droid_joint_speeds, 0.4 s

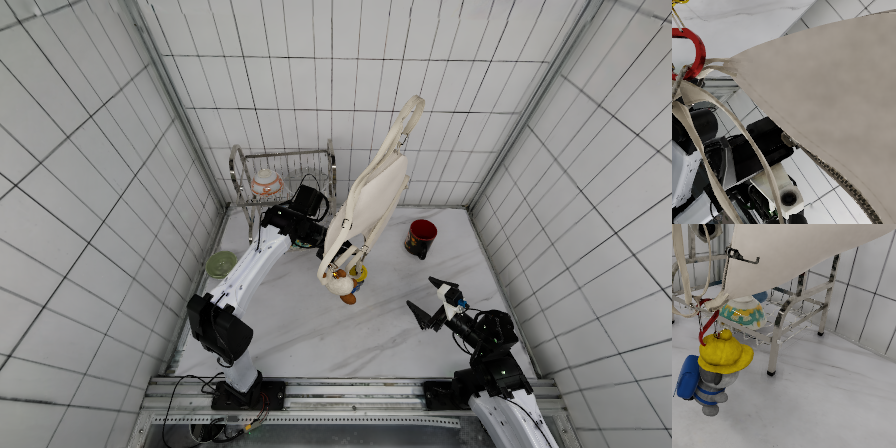R joints 11 18 18 -5 -31 -10, 215 -178 235, 75 66 -9, 67 -73 13, 92. L joints -26 101 106 -65 54 -86, 295 9 311, -9 -86 -50, 73 -40 56, 3. Camera -89 67 900, 63 -1 -77, 0 -100 1

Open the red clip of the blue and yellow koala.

[1.07, 0.12, 0.01, 0.19, 0.89, -0.01, 0.00, 0.03, -0.12, -0.04, 0.00, 0.03, -0.23, 1.00]
